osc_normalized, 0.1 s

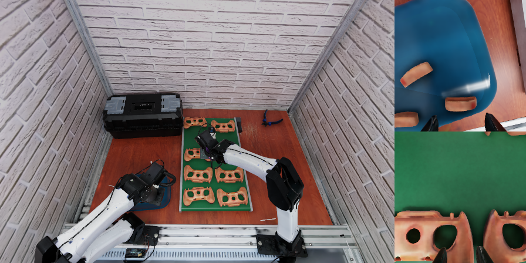R 383 9 94, 56 4 -83, 8 -100 0, 29. L 138 236 101, 23 -4 -97, -18 -98 0, 42. Camera -110 72 900, 60 1 -80, 6 -100 4

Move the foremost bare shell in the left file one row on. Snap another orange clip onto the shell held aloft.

[0.006, -0.001, -0.016, 0.000, 0.000, 0.000, 0.36, 0.002, 0.000, -0.016, 0.000, 0.000, 0.000, 0.11]
